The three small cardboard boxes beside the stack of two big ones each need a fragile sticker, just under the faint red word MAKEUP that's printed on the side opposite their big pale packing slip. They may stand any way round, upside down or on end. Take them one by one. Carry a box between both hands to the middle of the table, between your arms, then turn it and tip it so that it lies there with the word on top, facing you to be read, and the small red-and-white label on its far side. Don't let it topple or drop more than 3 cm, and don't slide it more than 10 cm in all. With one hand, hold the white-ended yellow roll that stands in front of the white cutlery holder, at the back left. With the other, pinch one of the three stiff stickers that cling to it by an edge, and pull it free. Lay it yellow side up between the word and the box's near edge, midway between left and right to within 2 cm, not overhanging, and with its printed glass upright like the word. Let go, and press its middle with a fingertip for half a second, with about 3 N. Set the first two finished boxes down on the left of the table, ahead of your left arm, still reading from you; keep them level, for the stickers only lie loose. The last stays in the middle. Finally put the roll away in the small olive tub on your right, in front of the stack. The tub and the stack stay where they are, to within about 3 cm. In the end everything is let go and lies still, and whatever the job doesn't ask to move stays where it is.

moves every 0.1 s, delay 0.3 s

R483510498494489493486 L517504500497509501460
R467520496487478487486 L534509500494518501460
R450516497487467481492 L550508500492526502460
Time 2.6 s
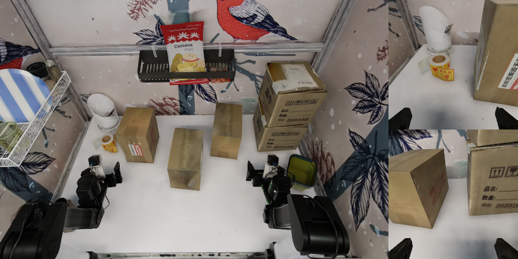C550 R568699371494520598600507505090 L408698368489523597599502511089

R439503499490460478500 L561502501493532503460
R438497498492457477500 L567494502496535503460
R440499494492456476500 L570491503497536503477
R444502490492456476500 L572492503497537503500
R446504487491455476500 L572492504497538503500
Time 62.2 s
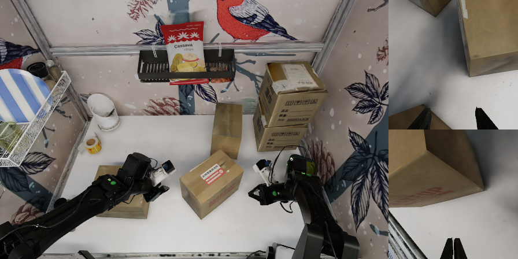C550 R554700340435572525575555537000 L472692341547572551550526417063

R504498542479513520500 L510486491546489506500
R494501541479512521500 L513487492543488506500
R486504539479510522500 L513490492540487507500
R475505530480507522500 L516493491536487508500
R469505524481505521500 L519495490533488508500
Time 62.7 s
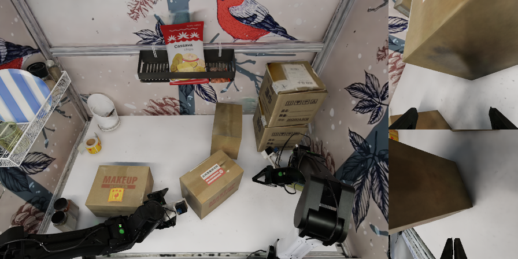C550 R559702356425563520566574512000 L481699328542548577533571438076

R470504517484503518500 L520496491527489506500
R473504514486502515500 L521493494523490503500
R483500511490502510500 L511482501516490496500
R491498507493502507500 L500478505511490492500
R497496505496502505500 L491478507507490491500
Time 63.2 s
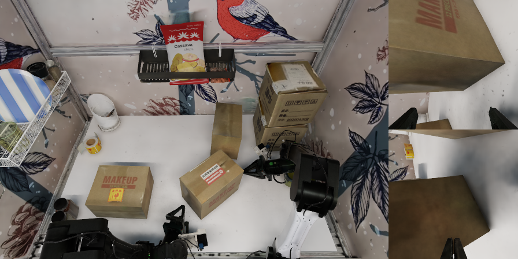C550 R549706365414550511550587494000 L494710320535530589510593465076

R499497504497502504500 L490481507506491492500
R499498503497501503500 L490485506505492493500
R499498503496501503500 L490486506504492494500
R499499502497501503500 L491489505503494495500
R499499499497501502500 L493493503502495497500
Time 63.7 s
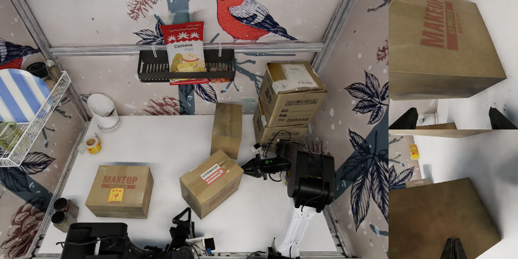C550 R546706366412547510546588491000 L496708320533522592513595472076

R499500498497501501500 L495495502501497497500
R500500498 L496497501
L498498501
hold
hold
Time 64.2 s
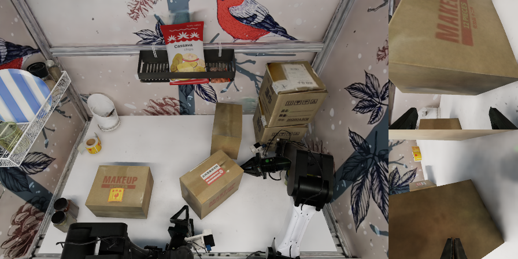C550 R546706367411545510544589488000 L494705321529518594518595476076

hold
hold
hold
hold
hold
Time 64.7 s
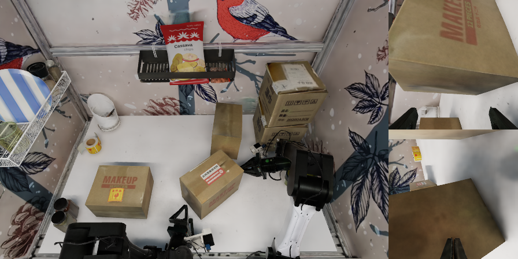C550 R546706367411545510544589488000 L494705321528518594519595476076

hold
R496500493500503500500 L510501511499505501500
R491500488500507501500 L520502524499509501500
R483497479497505502500 L528499525499510499500
R478488480499502504500 L536497517500511497500
R476486484498499505500 L540493505500512495500
R476489480495497507500 L537491500501512494500
R475489479493496507500 L537490498500512493500
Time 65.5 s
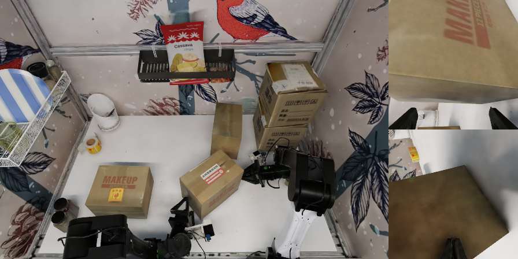C550 R543708359412545511543588479000 L497704329531519593521594474076

R475488477492495508500 L537489498500513492500
R476488477492495508500 L537489498500513492500
R476488477492495508500 L537489498500513492500
R476476475490495508500 L536485496498513495500
R476464474488495509500 L535481495496514497500
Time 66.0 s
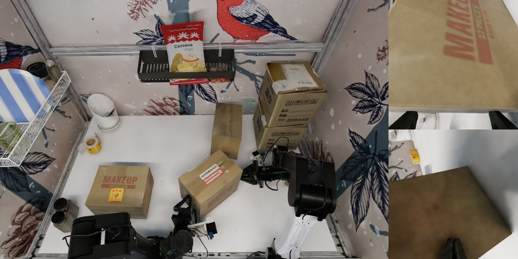C550 R542708360412546514543588481000 L497704330531518593520595475076

R474452476489495508500 L534470494492515494500
R473442479491496508500 L533460493488517489500
R470446477492496507500 L530461494482519485500
R469453475492496506500 L527467495477521482500
R469463473491495505500 L526473495473522481500
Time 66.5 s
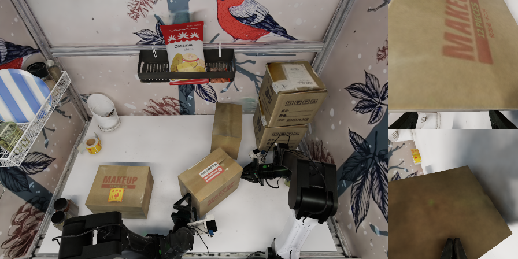C550 R542701361412546514543588481000 L497698331530520593521594472076

R469467472491495504500 L526474495472523480500
R469469473492495504500 L529471494471525479500
R469468474494495503500 L532467494471526478500
R469469476496494503500 L534465494471527478500
R470471478497494503500 L536462493472528477500
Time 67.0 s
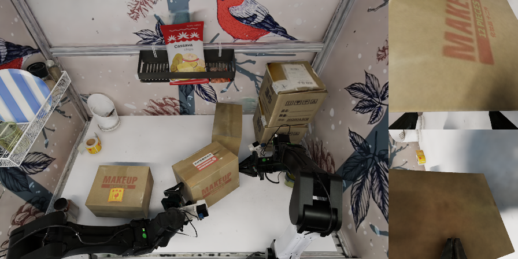C550 R539692360415550516547586481000 L491690335539539583532580448076

R470474479498494504500 L537462494473529478500
R470475481499494504500 L538460495475529478500
R471477483500494504500 L539461496477530478500
R472480485501494503500 L540464497478530479500
R472483487502494503500 L540469499479529481500
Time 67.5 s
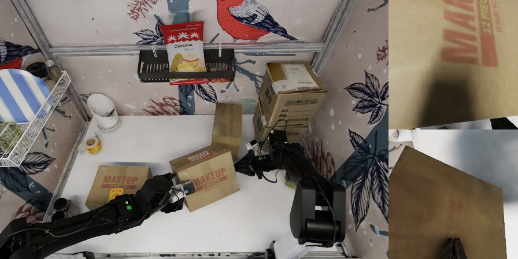C550 R536688358419556516553582480000 L484689341548563561533551420076

R472485488503494503500 L539472500480529482500
R472486489504494504500 L538474500481529482500
R472488490504494504500 L538476501481529482500
R471490492505494504500 L538479501480529482500
R470490495506493505500 L537481501480528481500
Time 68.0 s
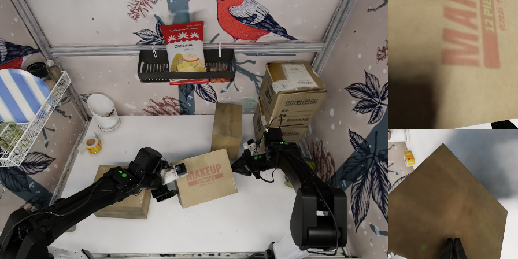C550 R533689357424562517559578479000 L480690345555578529527517405076

R470491497506493505500 L537483502479527481500
R469490499507493506500 L538485502478525480500
R468490502509492506500 L543487512483523479500
R467491505510492507500 L548489520487520477500
R467502501507491509500 L548499513491516477500
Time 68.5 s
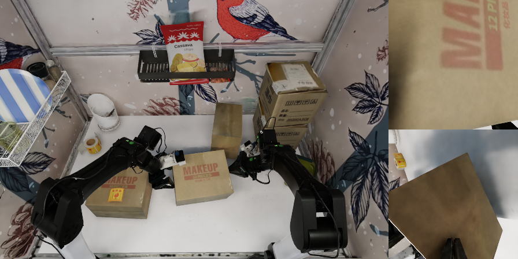C550 R532693358429568518565573478000 L478694353554584497515486402076

R467515495504490510500 L546508504492512477500
R468519489501489510500 L543509492493509479500
R471514490501490508500 L542505490494508480500
R480506495502493505500 L532504490495506484500
R491511495500496501500 L523508491495505489500
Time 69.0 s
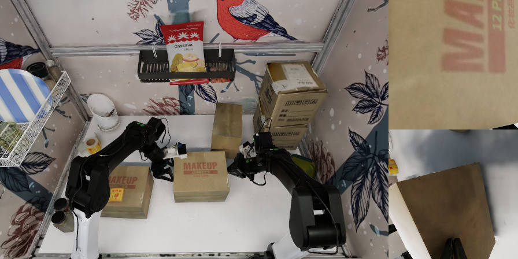C550 R532702360433571521568570479000 L477702360551584480506473404076

R499510496500498499500 L514507492495504491500
R507509497500499496500 L505506494495503494500
R514508497500499496500 L498505494495503494500
R522507498500499497500 L492504492495504494500
R526503504504498498500 L485504491493501495500
